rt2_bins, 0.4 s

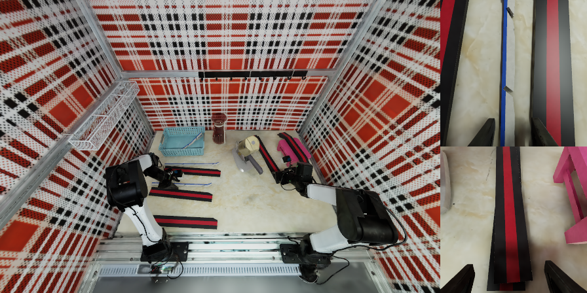R 386 -287 45, 72 21 -66, 28 -96 0, 76. L 313 313 26, -4 -57 -82, -100 2 3, 38. Camera -43 58 798, 64 1 -77, 1 -100 0

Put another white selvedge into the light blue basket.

0 128 128 128 128 128 128 34 128 128 124 128 128 128 145
